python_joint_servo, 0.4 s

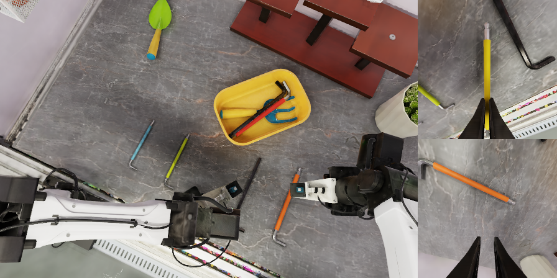R joints 7 96 69 -63 1 -107, 289 -266 87, -1 0 -100, 92 40 -1, 24. L joints -71 100 64 -46 -7 -36, 124 0 45, 12 -7 -99, -57 -82 -1, 9. Camera 161 -3 752, 19 8 -98, 42 -91 1
right.servo_j([0.127, 1.672, 1.201, -1.107, 0.014, -1.862])
right.gripper.move(0.024)
left.servo_j([-1.242, 1.753, 1.109, -0.803, -0.115, -0.631])
left.gripper.move(0.009)

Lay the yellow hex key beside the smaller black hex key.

right.gripper.move(0.025)
left.servo_j([-1.105, 1.868, 1.186, -0.769, -0.257, -1.085])
left.gripper.move(0.000)
